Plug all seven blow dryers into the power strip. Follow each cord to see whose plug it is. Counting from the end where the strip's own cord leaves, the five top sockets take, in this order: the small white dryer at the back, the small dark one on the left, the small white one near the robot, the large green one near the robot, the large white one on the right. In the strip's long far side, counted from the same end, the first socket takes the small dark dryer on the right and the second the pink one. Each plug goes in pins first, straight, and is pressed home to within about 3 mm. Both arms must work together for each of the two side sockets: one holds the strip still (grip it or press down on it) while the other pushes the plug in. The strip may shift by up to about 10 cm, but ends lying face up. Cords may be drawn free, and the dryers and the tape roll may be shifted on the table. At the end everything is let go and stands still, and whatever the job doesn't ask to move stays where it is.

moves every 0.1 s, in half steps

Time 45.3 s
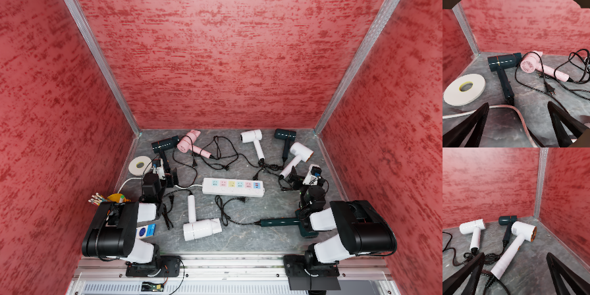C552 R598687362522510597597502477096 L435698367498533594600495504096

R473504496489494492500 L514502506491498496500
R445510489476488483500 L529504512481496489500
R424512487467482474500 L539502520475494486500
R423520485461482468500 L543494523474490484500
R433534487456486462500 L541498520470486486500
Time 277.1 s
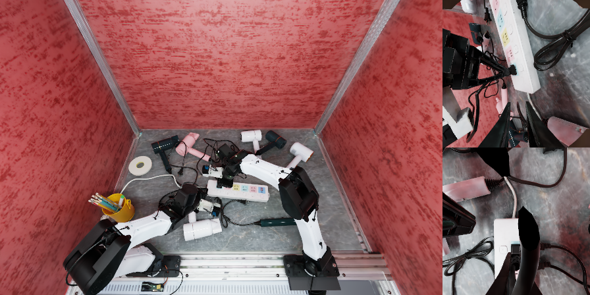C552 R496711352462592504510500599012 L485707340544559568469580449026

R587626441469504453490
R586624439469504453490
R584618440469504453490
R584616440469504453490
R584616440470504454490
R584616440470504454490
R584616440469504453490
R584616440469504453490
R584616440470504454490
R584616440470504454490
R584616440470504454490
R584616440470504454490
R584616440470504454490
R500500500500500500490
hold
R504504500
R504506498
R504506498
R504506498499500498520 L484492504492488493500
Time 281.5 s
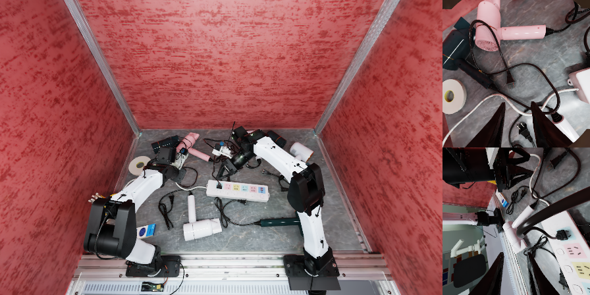C552 R496680343429560463534575557036 L452702364509584553591515461043

R489452488453518522500 L478532527478450479500
R493462490462514519500 L482528518481460485500
R496470493474510515500 L488528511483468488500
R497474499486506512500 L491526509487474493500
R499474503495504512500 L491526509488476495500
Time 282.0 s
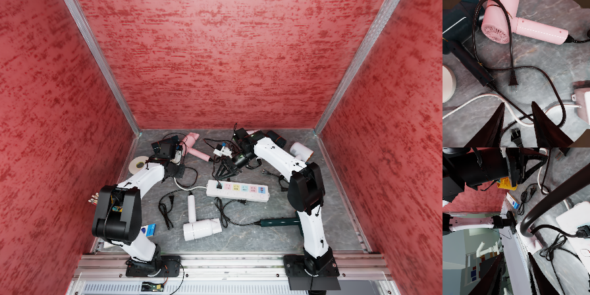C552 R495678341424549457533586539036 L450706367506588548598504480045

R500476504498502510500 L491526509489480496500
R503478505500502509500 L490522512491482496500
R502482504502502508500 L488520513492482497500
R501484502503502505500 L488520513494482496500
R499488498 L492516511495486498500
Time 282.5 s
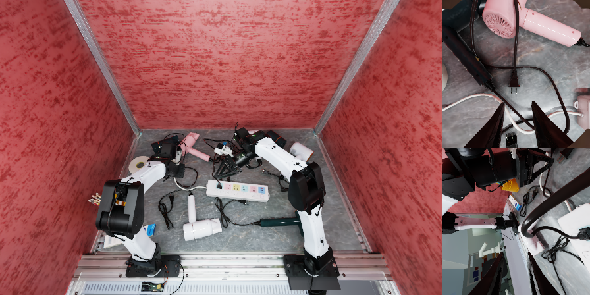C552 R495677342422546458531588537036 L449710368506589545599499489045

R501486497 L494512510496490500500
R503486496 L494506510496492502500
R503486496 L494504510498494501500
R501488497 L493504508
R501494497 L494506505
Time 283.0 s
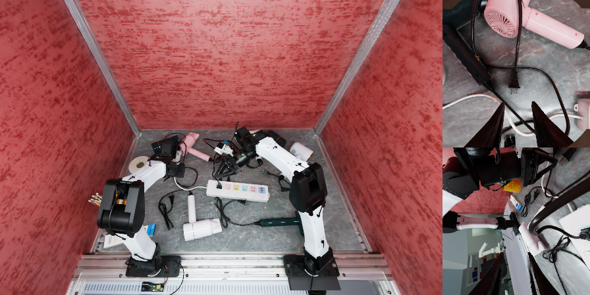C552 R495675342421545458530587538036 L449710369505589544600498492045

L494506505
L495504503
L496502500
L496502497
L498502496
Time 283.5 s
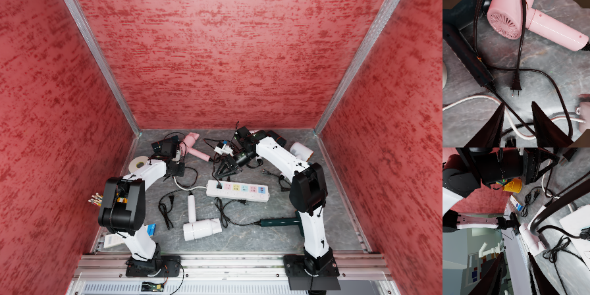C552 R495674341421545458530587538036 L448711370504590544600499493045

L500502496
L500502496
hold
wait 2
L498516510500508500500
L496532520500516500500
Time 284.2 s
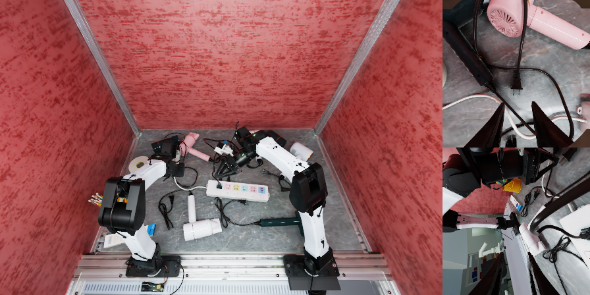C552 R495675341421545458530587538036 L447712370503590543600500493045

L499530521500516500500
L504530525503518501500
L511518526506518499500
L512512528508516498500
L510514524507512496500
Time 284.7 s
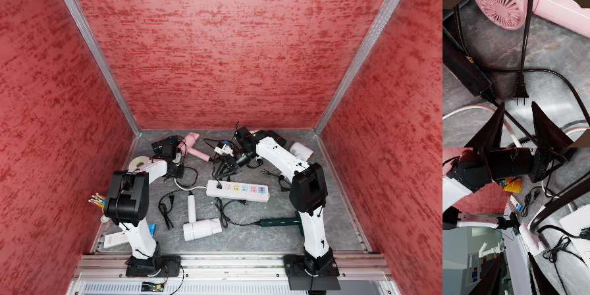C552 R495675341421545458530587538036 L446719371504592540599501488045

L510514520507510496500
L510514520507508496500
L510514515507508496500
L509516513505506497500
L510518511505506497500
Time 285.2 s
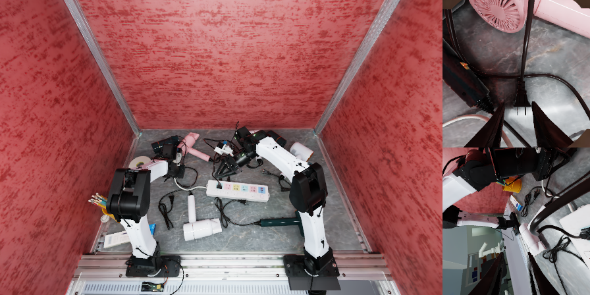C552 R495675341421545458530587538036 L446722374505591542599501486045

L510518506503506496500
L508514503503506496500
L509510500501506497500
L508508498501506497500
L507510496501506497500
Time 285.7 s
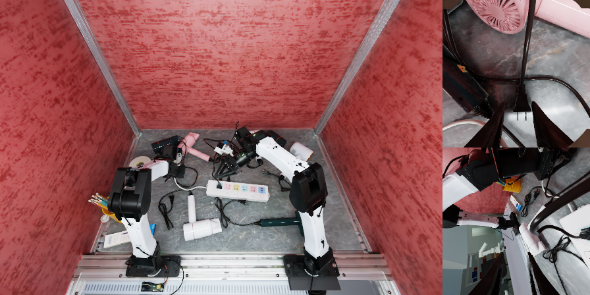C552 R495675341421545458530587538036 L447723375505590543599501486045

L507508496501506497500
L506510495
L504508496
L503506496
hold
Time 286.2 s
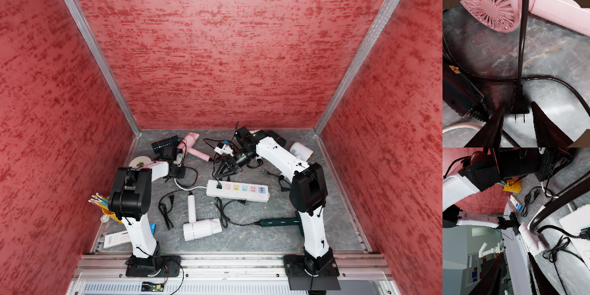C552 R495675341421545458530587538036 L448724375508590543599499484045

hold
hold
hold
L500498500500500500460
L500498500500500500460
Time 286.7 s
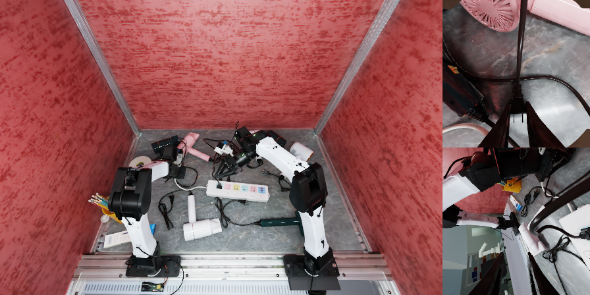C552 R495675341421546459530587538036 L448724375508590543599499484026

L500500500500500500474
L499500498500500500474
L499500498500500500474
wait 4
L505484493
L513470487
L526456471
L536442460502502499490
L548430453510506502490
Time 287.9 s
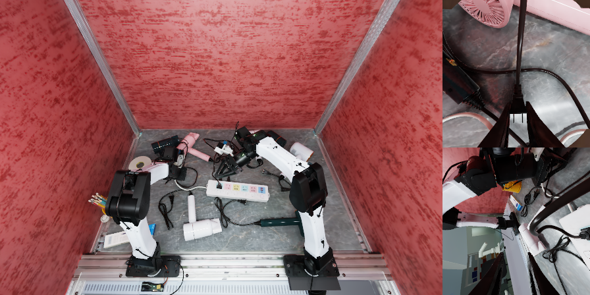C552 R495675341421546459530587538036 L451721370509590542598499481027

L554428451517508503490
L553430449524514504490
L551432450530516503490
L536444473528512502490
L538438481534514501490
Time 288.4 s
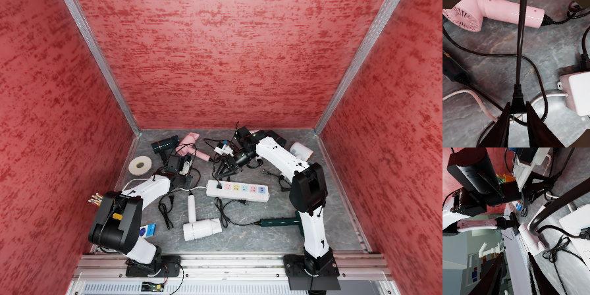C552 R495675341421546459530587538036 L460712358514586550596502471027

L545434482538516499490
L537444484531514500490
L543434483535516498490
L545430482539518498490
L538442481533514499490
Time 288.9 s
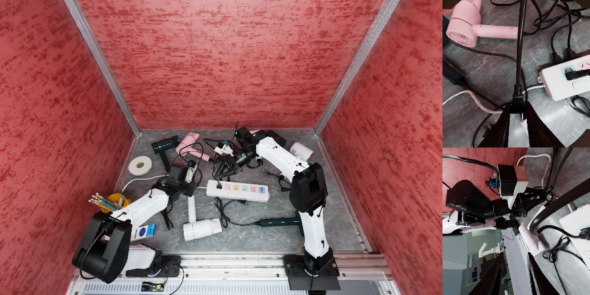C552 R495675341421546459530587538036 L468705350521577560591507460027

L543434478534516496490
L546430479538516495490
L538442481531512495490
L542436477534514492490
L545430478538514490490
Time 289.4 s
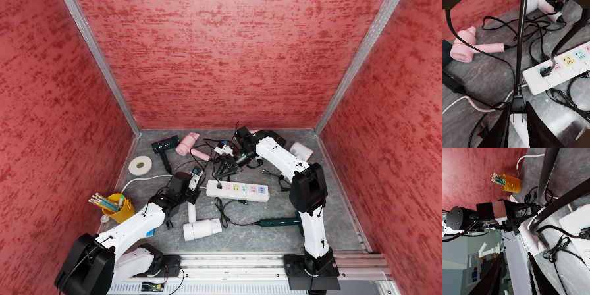C552 R495675341421546459530587538036 L476698343530567568586511451027

L538438481531510491490
R507504483511498504500 L543430478534512487490
R512508470520496504500 L541428479534510487490
R513504469522498504500 L538436478531510487490
R505490479529498508500 L538436481529508486490
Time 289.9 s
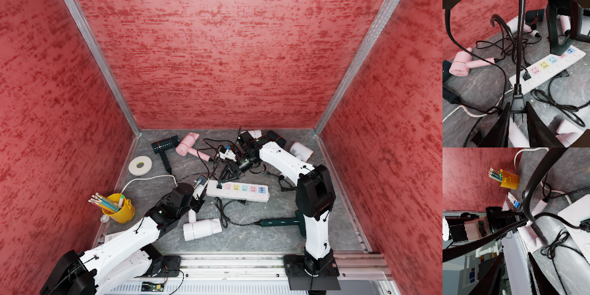C552 R498677337422548460531586541036 L484691335541556572581515443027

R497488486530496510500 L528440488527504487490
R495494487524496508500 L528444488524504486490
R495498489521498505500 L524446490522504487490
R496500493518498504500 L520446495520502486490
R496496496516498505500 L517450498518500487490
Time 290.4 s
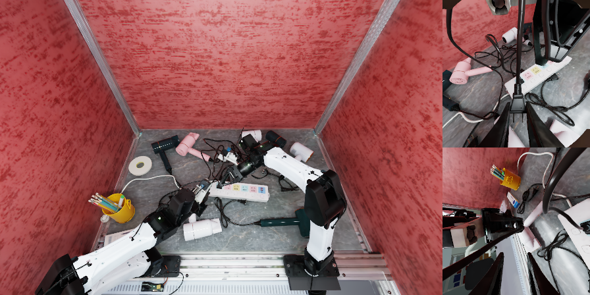C552 R499677334421549464528581551036 L488687331546549574578517440027

R488494499512498505500 L512456501516498487490
R483496502509500504500 L509462504514498488490
R477496503508500503500 L505464506512496489490
R477496503 L506462508512496489490
R483496502 L506462508512496489490
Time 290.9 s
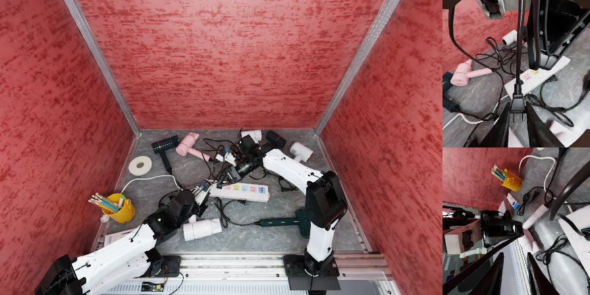C552 R497677334420550466526579555036 L488686331547547575578518440027

R488494504 L508462507511498490490
R493496504 L507468505509498491490
R493496504 L504476504505498493490
R495496503 L504482503504498496490
R494496501 L502488504
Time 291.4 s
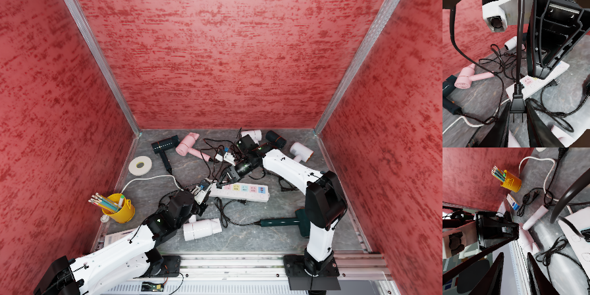C552 R496677334420550466526579555036 L489683332547542577579518441027

R494496501 L502490504
R496496500 L501492502
R498496501 L503494501
R499496503 L501494502
R499496503 L501494502
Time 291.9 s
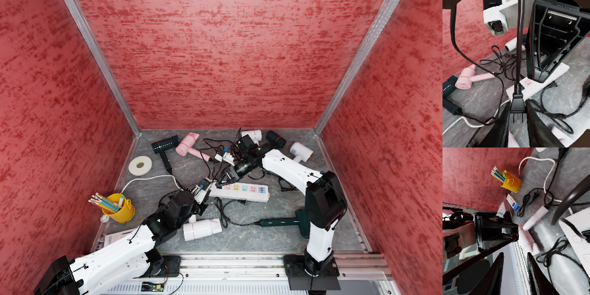C552 R495677334420550467526579555036 L489682332548541578579518442027

hold
R498496501
hold
L499504498
hold
L499504498
L499504498
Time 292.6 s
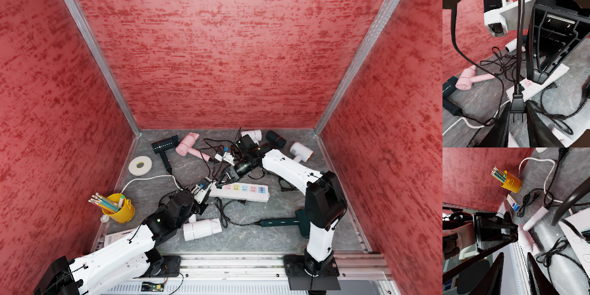C552 R495677334420550467526579555036 L489682332548541578580518442027

L499504498
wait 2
R486500503
R473502505503500501500
R474502506
R474512506502502499506
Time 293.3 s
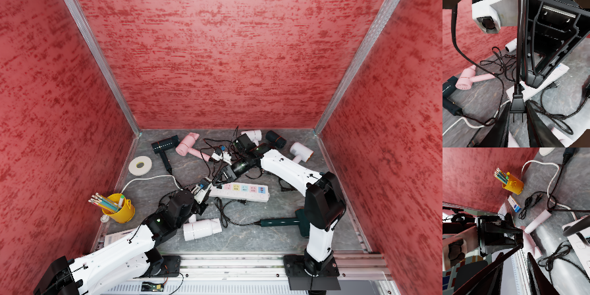C552 R492675334419550467525578558038 L489682332548541578580518442027

R478520509501502497506
R476522510
R475524508 L502504499
R477526507 L502504499
R479532506 L504504498
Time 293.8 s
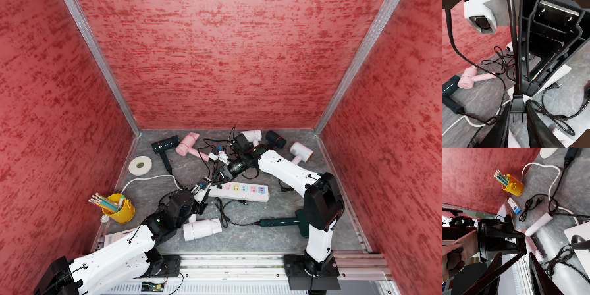C552 R489675334419550469525577559042 L489682332546541579581518444027

R478534505 L504504498
R479536506 L504502498
R483536506 L504502498
R488536508 L505502497
R492534506 L505500497
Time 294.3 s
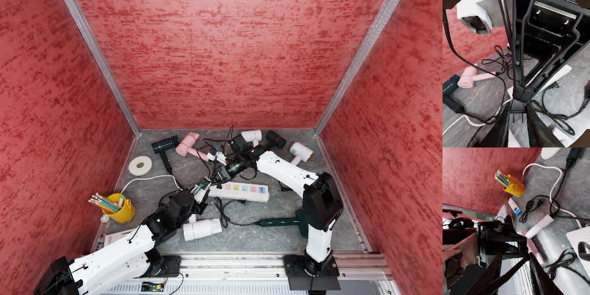C552 R487675334419550469525577559042 L488682332546541579581518444027

R492534506 L505500497
R492534506 L505500497
R492534506 L505500497
R496532504 L505500497
R499526503 L506494499
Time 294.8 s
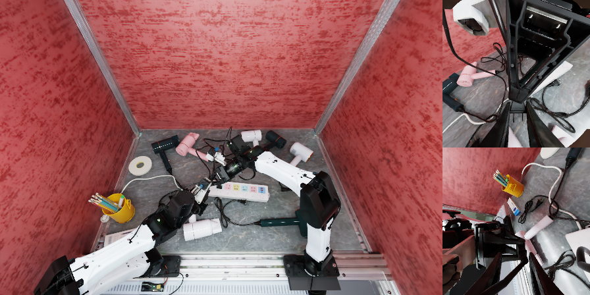C552 R486677334419550469524577559042 L488683332545543578580518443027

R501518502 L507490501503504496490
R502514499 L507488501504504496490
R504512498 L507488501504504496490
R504510498 L505488502504502496490
R504510498 L505488502504502496490
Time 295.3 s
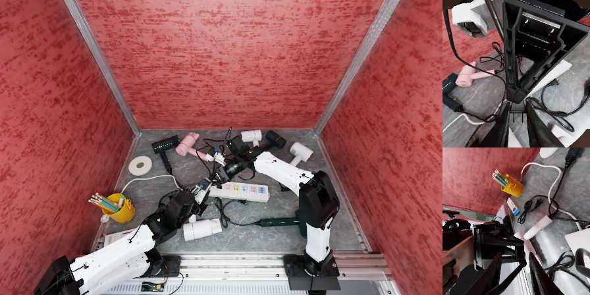C552 R486678335419550468525577559042 L488684332546544577580518443027

R504510498 L505488502504502496490
R504508498 L504488503504502496490
R502506499 L504486503
R503504501 L502486504
L502486504
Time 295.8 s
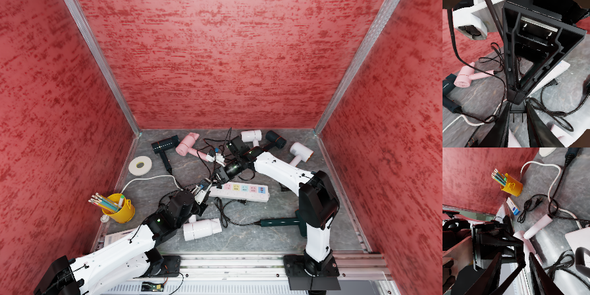C552 R486678334419550468525577558042 L489684332547543577579518442027

L502488504
L502488504
L501490502
L501492502
L499492503
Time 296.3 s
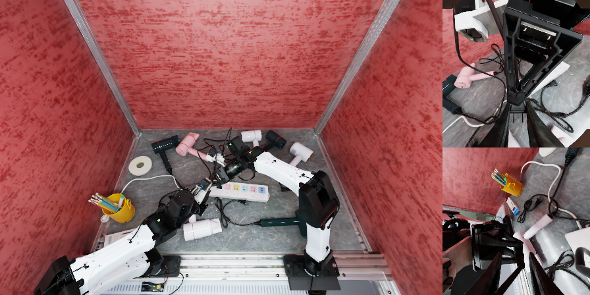C552 R486678334419550468525577558042 L489683332547543577579518442027

L499492503
L499494503
L499494503
L499496503
L501496502
L501496502
L501496502
L501496502
L501496502
L501496502
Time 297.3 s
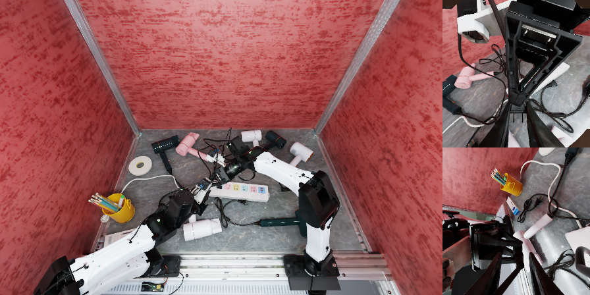C552 R486679334420550468525578558042 L489683332547542577579517442027

L501496502
R500504500500502500488 L501496502
R499510498500502500488 L500496500
R500510500500502500493 L501496502
R501508502 L501492502
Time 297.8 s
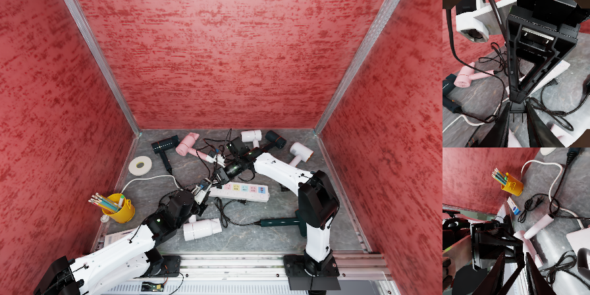C552 R486679334419549467524578558032 L489684332547544577579518441027

R501504502 L502490504
R501504502 L502490504
R501506502 L502490504
R501504502 L502490504
R503504501 L502490504
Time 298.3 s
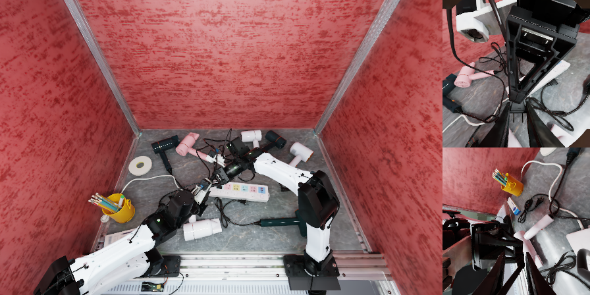C552 R486679334419549467524578558032 L488684332547544577579518442027

R503504501 L502490504
R503504501 L502490504
R503504501 L504490503
R503504501 L504490503
R503504501 L504490503
R503504501 L504490503
R503504501 L504490503
R503504501 L504490503
R503504501503502496469 L504490503
R503504501503502496469 L504490503
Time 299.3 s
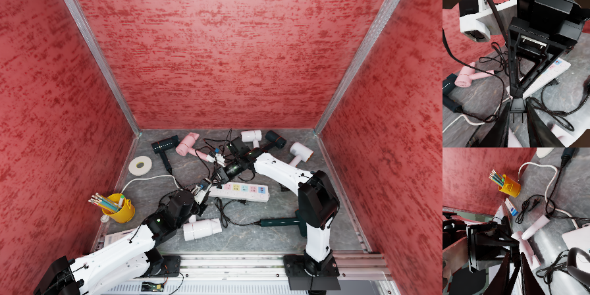C552 R486680335419551470526577558017 L488684332546544577579518442027

R501498493500498500484 L504490503
R496494488498496501488 L504492503
R497494490498496501488 L504492503
R497494490498496501488 L504492503
R497494490 L504492503
R497494490 L504492503
R497494490 L504492503
R498494492 L502492504
R498494492 L504492503
R498494492 L504492503
R498494492 L502492504
R498494492 L502492504
R496494493 L504492503
R496494493 L502492504
R496496493 L502492504
R496494493 L504492503
R496496493 L504492503
R496494493501498502514 L502492504
R496494493501498502509 L502492504
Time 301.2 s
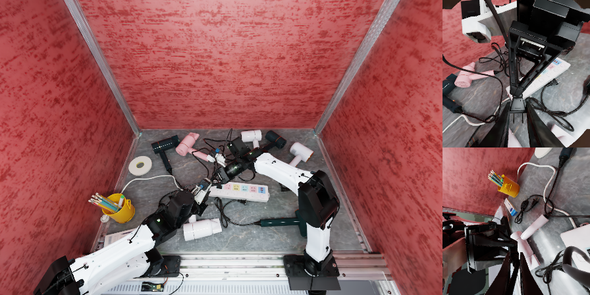C552 R486681335419551470527577558019 L488684332547543577579518442027

R496494493499498503507 L504492503
R501496497 L501492502
R499496498 L501492502
R501496497 L503492501
R500498496497498504500 L504492503
R499498494494498505500 L504490504
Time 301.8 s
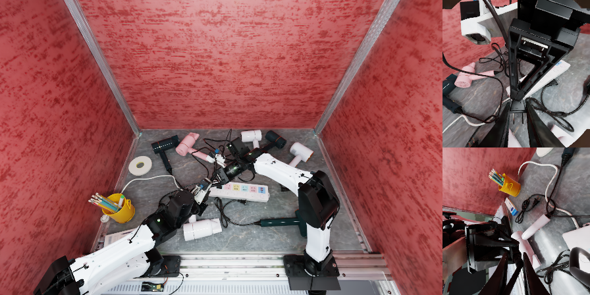C552 R486681335419551470526577558023 L489684332547543577579518442027

R497498495494498505500 L504490504
R496500493493498504500 L505488506
R496498493495498503500 L504488504
R496498493495498503500 L504488504
R496500493495498503500 L504488504
R496498493495496503500 L504488504
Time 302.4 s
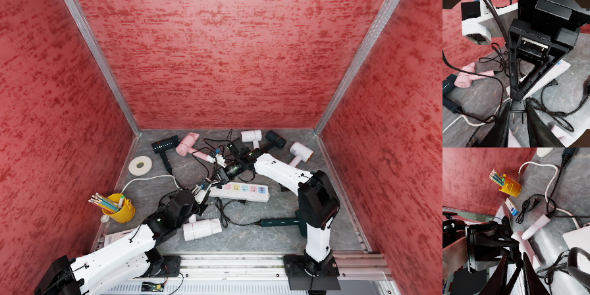C552 R486681335419550469526578558023 L489684332547544577579518442027

R496498493495496503500 L504488504
R496498493495496503500 L504488503
R495498494496496504500 L504490503
R494498492 L504490503
R494498492 L504490503
R496500491 L504490503
R496500491 L504490503
R496500491 L504492503
R496500491 L504492503
R496502491 L504492503
R496500491 L504492503
R496502491 L504492503
R496500491 L504492503
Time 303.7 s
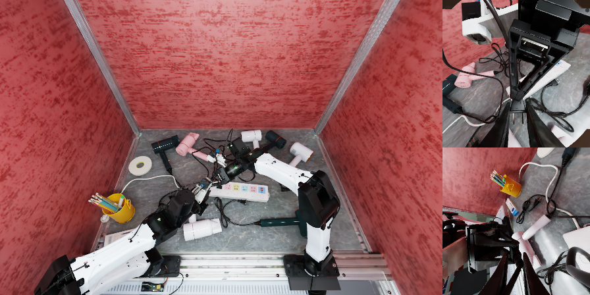C552 R486680335419549469525578557023 L489683332547544577579518442027

R496502491496496502478 L504492503
R496500491496496502478 L504492503
R493498486495496503486 L501494502
R493498486495496503486 L501494502
R494498487495496503486 L501494502
R494500487495496503490 L501494502
R494500487495496503490 L503494501
R493500486495496503490 L501494502
R493498486495496503490 L501494502
